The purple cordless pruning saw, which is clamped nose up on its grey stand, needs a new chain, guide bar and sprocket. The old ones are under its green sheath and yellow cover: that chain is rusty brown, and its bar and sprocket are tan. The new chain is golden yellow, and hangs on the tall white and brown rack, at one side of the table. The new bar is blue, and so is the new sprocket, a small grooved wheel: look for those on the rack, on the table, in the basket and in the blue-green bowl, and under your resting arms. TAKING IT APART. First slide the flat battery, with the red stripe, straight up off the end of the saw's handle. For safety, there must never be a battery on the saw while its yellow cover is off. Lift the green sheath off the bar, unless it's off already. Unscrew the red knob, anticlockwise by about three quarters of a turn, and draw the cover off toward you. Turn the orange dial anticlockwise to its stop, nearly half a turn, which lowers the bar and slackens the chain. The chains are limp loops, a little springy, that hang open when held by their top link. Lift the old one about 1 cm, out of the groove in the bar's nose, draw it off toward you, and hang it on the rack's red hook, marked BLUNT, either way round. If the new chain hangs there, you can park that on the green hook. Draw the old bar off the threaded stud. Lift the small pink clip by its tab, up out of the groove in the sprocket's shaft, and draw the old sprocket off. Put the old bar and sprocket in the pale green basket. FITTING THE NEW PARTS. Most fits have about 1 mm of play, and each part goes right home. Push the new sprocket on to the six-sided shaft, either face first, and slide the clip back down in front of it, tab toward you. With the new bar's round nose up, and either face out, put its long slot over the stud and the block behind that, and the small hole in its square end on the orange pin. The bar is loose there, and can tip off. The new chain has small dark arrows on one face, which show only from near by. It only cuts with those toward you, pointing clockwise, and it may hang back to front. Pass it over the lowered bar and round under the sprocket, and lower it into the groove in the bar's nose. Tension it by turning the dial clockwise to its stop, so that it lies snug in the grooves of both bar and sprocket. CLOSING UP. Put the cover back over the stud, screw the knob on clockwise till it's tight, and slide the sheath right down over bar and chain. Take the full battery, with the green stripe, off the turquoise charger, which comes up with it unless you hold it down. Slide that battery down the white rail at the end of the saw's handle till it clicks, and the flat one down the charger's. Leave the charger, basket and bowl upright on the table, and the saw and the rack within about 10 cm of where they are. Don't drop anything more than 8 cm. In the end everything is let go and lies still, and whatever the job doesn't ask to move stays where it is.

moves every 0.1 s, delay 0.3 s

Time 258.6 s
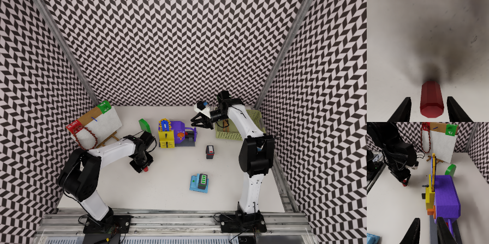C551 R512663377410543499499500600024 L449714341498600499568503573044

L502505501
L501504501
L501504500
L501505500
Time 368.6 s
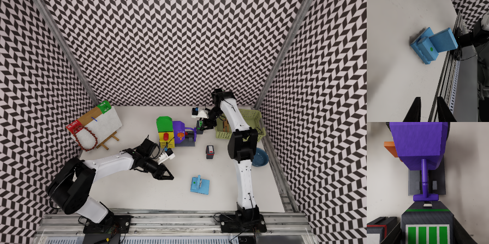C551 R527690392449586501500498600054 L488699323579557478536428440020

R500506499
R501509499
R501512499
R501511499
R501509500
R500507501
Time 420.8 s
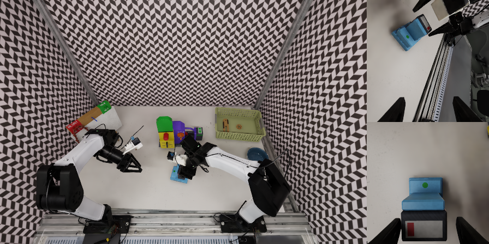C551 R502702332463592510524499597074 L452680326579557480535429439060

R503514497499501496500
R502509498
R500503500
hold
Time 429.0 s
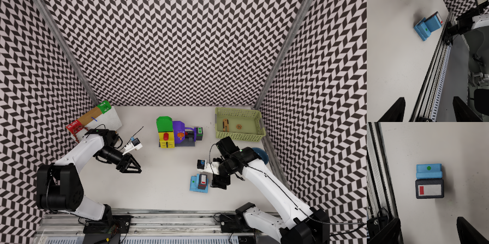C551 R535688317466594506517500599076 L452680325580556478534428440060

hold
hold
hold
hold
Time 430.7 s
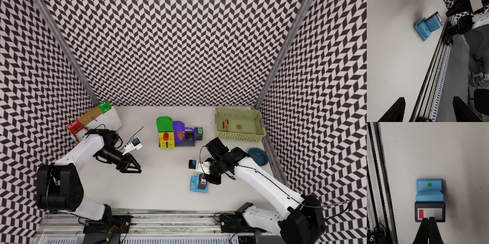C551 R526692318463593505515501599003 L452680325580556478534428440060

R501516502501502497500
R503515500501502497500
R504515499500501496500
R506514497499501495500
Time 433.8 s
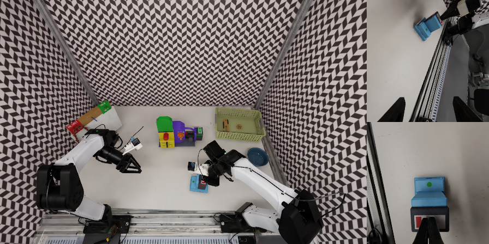C551 R526697318466594504517502599003 L452680325580556478534428440060

R517483492500498501540
R512486493500497501540
R506489495501497502540
R501491497501497502534
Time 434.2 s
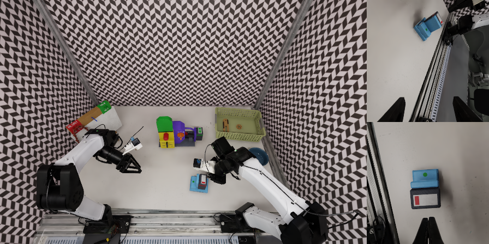C551 R532690319466594507519499598012 L452680325580556478534428440060

R499492498502498502525
R498492500502499502508
R497492501502499503500
R497492502502499503500
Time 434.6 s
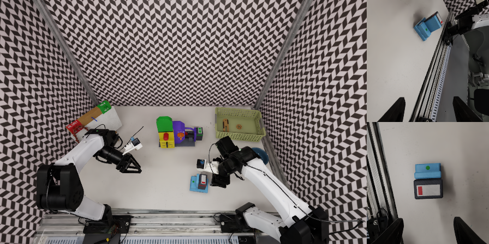C551 R535689317467594505517501598071 L452680325580556478534428440060

R497493502502499502500
R498496501
hold
hold
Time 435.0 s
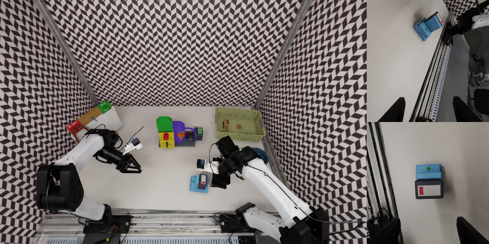C551 R535688317466594506517500599075 L452680325580556478534428440060

hold
hold
hold
hold
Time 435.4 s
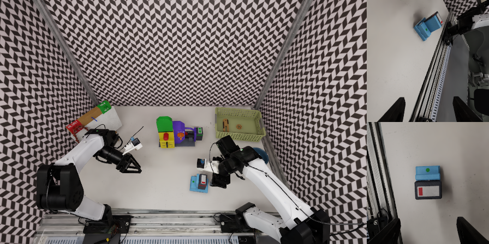C551 R535687317465593506516499599075 L452680325580556478534428440060

hold
hold
hold
hold
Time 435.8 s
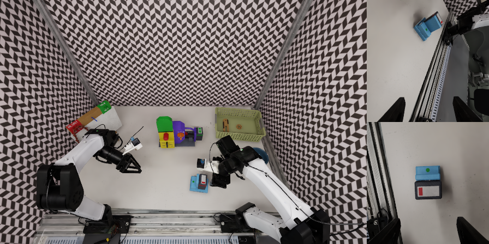C551 R535687317465593506516499599075 L452680325580556478534428440060

hold
hold
hold
hold
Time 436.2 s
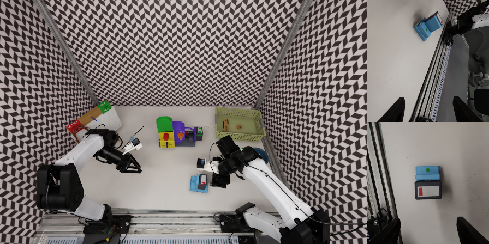C551 R535687317465593506516499599075 L452680325580556478534428440060

done
